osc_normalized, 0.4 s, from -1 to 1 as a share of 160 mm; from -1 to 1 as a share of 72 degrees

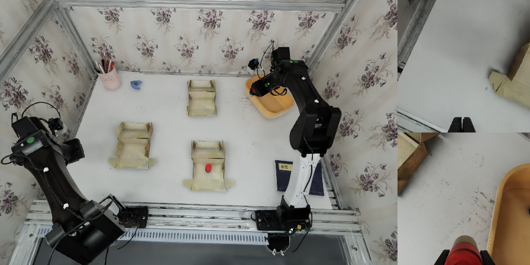R 514 -226 142, 38 33 -86, 61 -79 -3, 25. L 175 440 177, 37 17 -92, 42 -91 0, 0. Camera -118 15 832, 51 0 -86, 2 -100 1

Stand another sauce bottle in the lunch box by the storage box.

[-0.045, 0.630, -0.019, -0.002, -0.002, -0.149, 0.53, 0.000, 0.000, 0.000, 0.000, 0.000, 0.000, 1.00]
